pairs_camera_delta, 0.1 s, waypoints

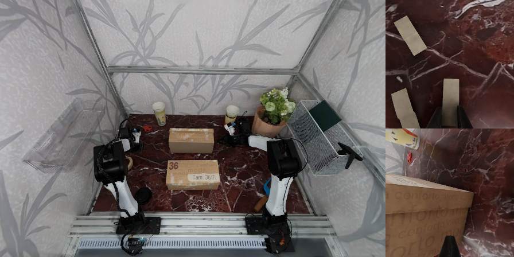R 165 82 996, -77 13 63, 62 36 70, 0. L -346 127 1024, 4 18 98, 100 3 -5, 17. Camera 879, 1 -65 -76

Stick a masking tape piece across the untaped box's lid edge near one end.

R: position x=+0 y=+0 z=+0 rotation rx=-0.3 ry=+0.0 rz=-0.1 | L: position x=-3 y=-22 z=-15 rotation rx=+3.7 ry=-0.9 rz=+0.9 grip=-4
